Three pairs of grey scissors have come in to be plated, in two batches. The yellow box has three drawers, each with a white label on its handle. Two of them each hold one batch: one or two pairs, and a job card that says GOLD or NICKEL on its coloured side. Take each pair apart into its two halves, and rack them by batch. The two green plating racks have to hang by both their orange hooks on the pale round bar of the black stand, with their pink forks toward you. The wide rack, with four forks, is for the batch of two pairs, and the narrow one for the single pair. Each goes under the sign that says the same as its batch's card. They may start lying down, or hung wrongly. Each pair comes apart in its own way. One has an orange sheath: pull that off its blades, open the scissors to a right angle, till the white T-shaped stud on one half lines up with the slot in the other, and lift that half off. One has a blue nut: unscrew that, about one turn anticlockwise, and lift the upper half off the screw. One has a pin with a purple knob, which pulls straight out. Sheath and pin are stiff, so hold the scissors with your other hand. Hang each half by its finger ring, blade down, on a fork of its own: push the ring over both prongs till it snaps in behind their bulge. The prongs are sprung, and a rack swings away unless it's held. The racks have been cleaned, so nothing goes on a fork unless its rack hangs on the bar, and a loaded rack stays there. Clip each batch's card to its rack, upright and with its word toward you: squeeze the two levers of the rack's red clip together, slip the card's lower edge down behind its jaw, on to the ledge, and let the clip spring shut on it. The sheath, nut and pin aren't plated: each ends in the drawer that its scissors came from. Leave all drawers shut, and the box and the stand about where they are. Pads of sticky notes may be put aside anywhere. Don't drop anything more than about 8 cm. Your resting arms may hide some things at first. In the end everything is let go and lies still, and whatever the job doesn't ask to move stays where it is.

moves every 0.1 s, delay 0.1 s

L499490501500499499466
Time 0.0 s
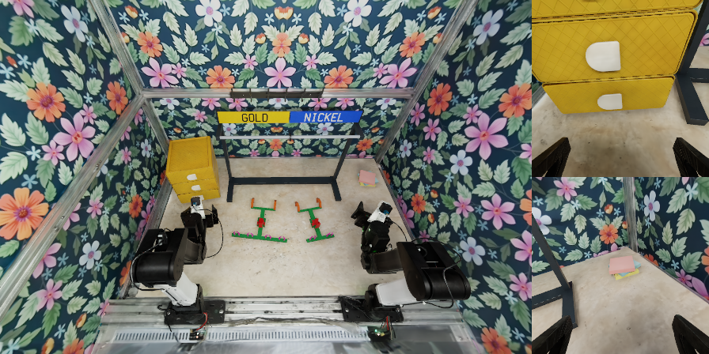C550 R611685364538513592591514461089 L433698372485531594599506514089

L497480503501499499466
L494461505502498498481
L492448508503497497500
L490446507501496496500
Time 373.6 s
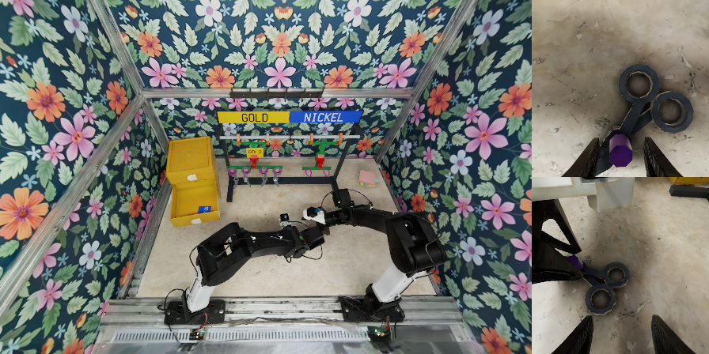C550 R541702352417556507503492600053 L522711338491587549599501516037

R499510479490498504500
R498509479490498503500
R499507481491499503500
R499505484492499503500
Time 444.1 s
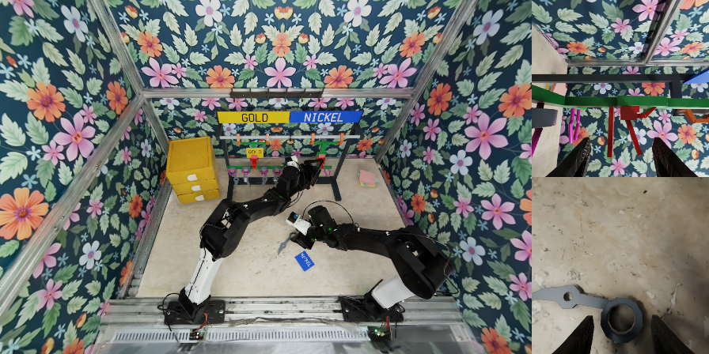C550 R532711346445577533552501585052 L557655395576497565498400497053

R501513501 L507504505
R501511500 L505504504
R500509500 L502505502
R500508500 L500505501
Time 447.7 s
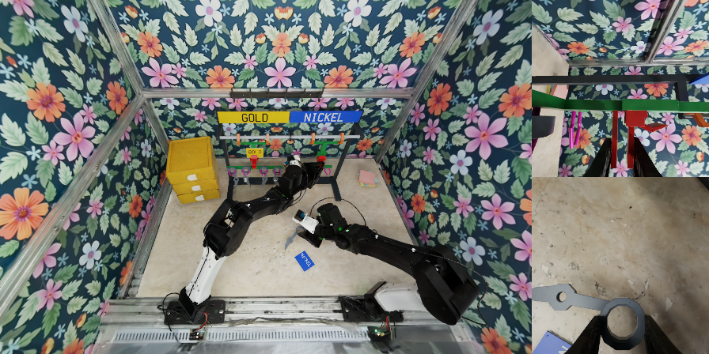C550 R538700346447575540551490585039 L560656396576498565500400497016

R528478503526491493490 L500504500
R526479505527490492490 L500504500
R522480507528490492490 L500504500
R518478508529489493490 L500504500
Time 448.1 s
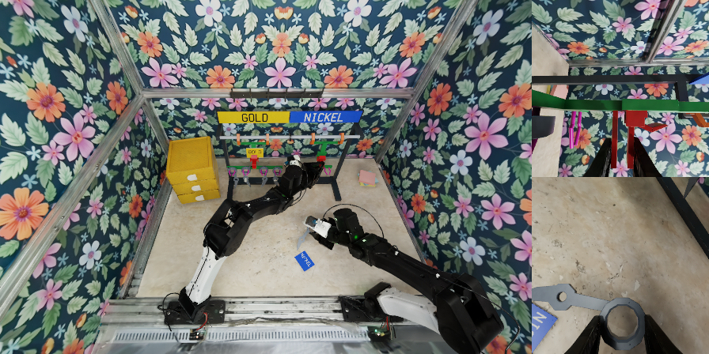C550 R550695345450567555544465583039 L560656396576498565500400497016

R515476511530489493490 L500504500
R513475513530489494490 L500504500
R509474514531488494490 L500503500
R507473515531487494490 L500503500
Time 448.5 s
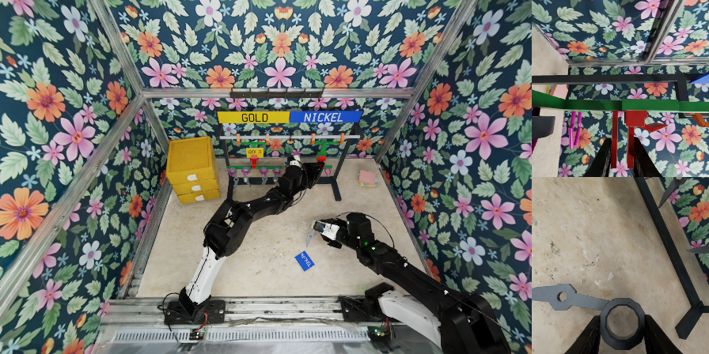C550 R557692348452557567536443574039 L560656396576498565500400497016

R504472516532487494490 L500503500
R503470518533487494490 L500503500
R501470520533486494490 L500503500
R500469522533487494490 L500503500
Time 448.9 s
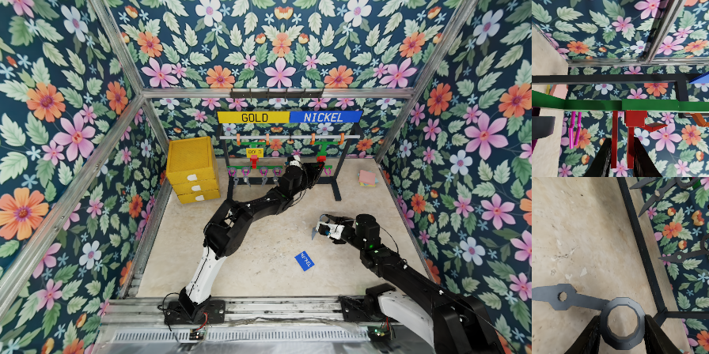C550 R562689353450544575526425561039 L560656396576498565500400497016

R499466524534487494490 L500503500
R498463524535486494490 L500503500
R499460527536487493490 L500503500
R500457528537487493490 L500503500
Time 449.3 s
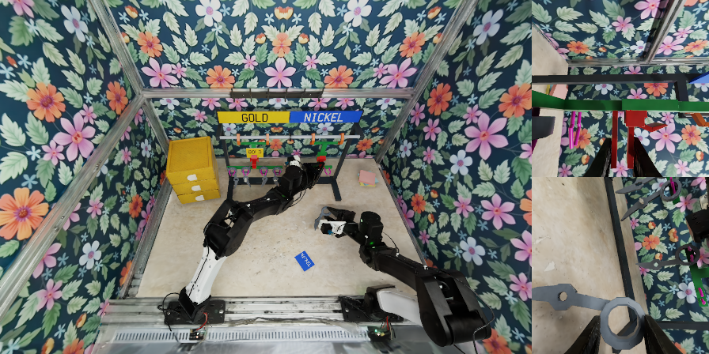C550 R564687361446531579517413546039 L560656396576497565500400497016

R500450532538487493490 L500503500
R502443536539487493490 L500503500
R499447525533489494490 L500503500
R498454521527490495490 L500503500
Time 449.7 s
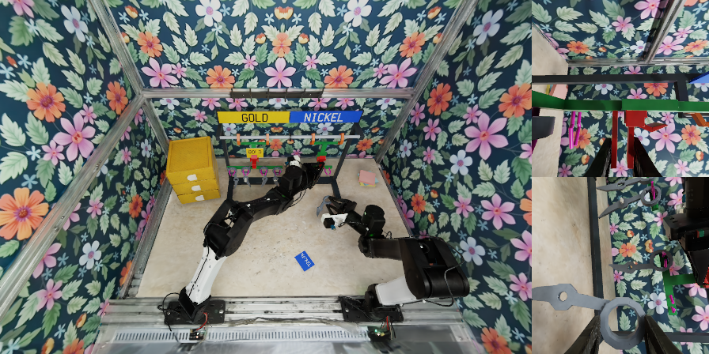C550 R567681372442515580509403524039 L560656396576497565500400497016

R497464517521492495490 L500503500
R499470520518493496490 L500503500
R500476516515495496490 L500503500
R500480513512496497490 L500503500
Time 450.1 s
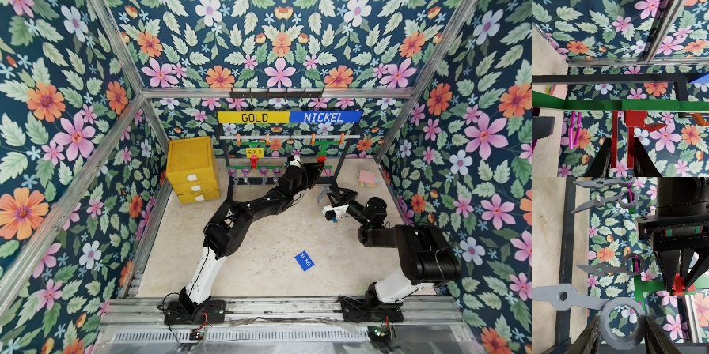C550 R567674379437504578505401509039 L560656396576497565500400497016

R498483510509497498490 L500502500
R498485510508497498490 L500502500
R499487509507498499490 L500503500
R499489509506498499490 L500502500
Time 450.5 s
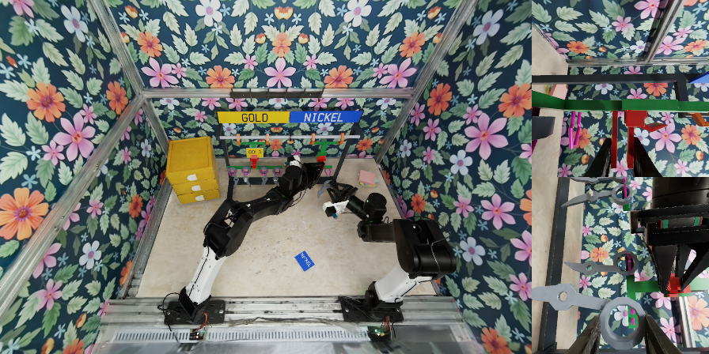C550 R567672382436502577504400505039 L560656396576497565500400497016

R499489509506498499490 L500503500
R499488510506498499490 L500502500
R499488507506498499490 L500502500
R499489503505498499490 L500502500
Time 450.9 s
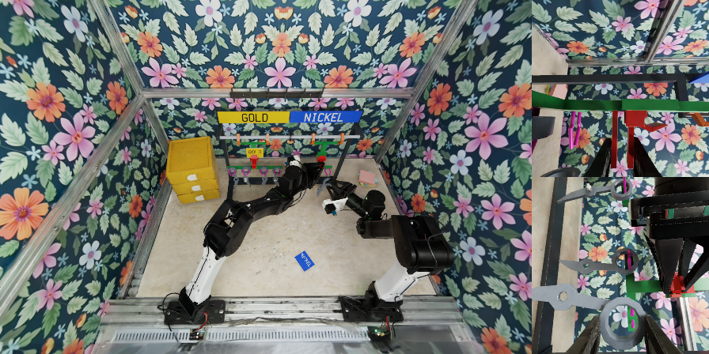C550 R567672385436501577504400505039 L560656396576497564499400497016

R499490501505498499490
R499490500505498499490
R499490500505499499490
R499490501505499499490
R499490501505499499490
R500492500504499499490
